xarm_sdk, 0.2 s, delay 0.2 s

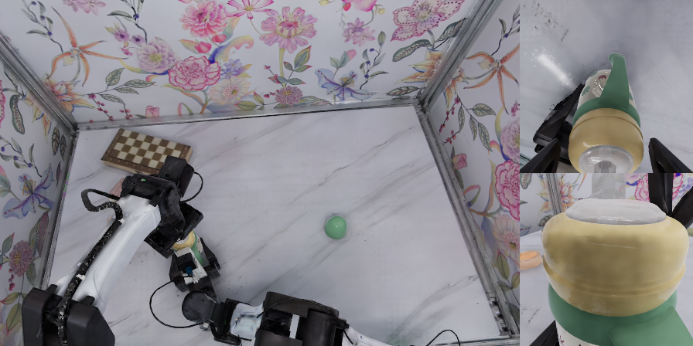R 311 185 43, 94 32 -9, 32 -95 2, 70. L 317 187 121, -1 1 -100, 76 -65 -1, 74. Camera 50 2 902, 47 -2 -88, -8 -100 -2
right.set_servo_cartesian([311.0, 184.6, 42.7, 166.9, -84.7, 31.7])
right.set_gripper_position(635)
left.set_servo_cartesian([317.0, 186.8, 121.1, -179.2, 0.2, 49.7])
left.set_gripper_position(672)

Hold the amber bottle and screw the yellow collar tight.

right.set_servo_cartesian([311.0, 184.7, 42.7, 167.2, -84.8, 31.4])
right.set_gripper_position(544)
left.set_servo_cartesian([318.7, 187.5, 123.4, -179.5, 0.1, 49.3])
left.set_gripper_position(630)
